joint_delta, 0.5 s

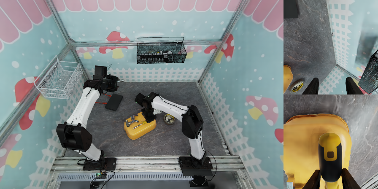R joints 49 118 101 -74 -1 110, 262 -9 107, -2 1 -100, -88 -47 1, 31. L joints -8 92 94 -44 15 -87, 438 200 302, 68 -35 -65, 64 -14 75, 42. Camera -124 44 880, 62 -1 -78, -1 -100 0

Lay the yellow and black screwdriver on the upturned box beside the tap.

R506493495497510508494 L500500500500500500501
